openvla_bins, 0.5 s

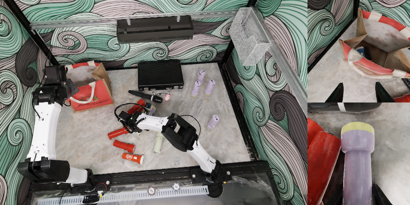R -42 105 1055, 26 -8 96, 92 34 -22, 44. L -404 -57 825, -31 -12 94, 78 -60 18, 46. Camera 979, -2 -50 -87

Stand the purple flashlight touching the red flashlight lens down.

128 128 128 128 128 128 85 128 128 128 128 128 128 126
